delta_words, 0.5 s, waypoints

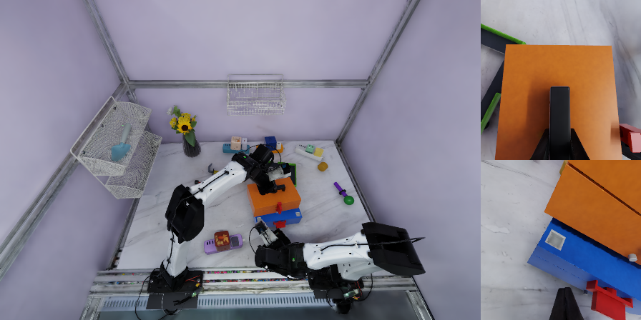R 117 804 295, -18 53 83, 79 -43 44, 2. L 140 706 433, 58 81 4, 21 -11 -97, 16. Camera 874, 0 77 64, 100 0 0

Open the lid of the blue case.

R right 57 up 15 near 17 tipnear 7 cw 20 tipleft 25 open 56 L left 200 up 17 near 9 tipaway 4 cw 4 close 16
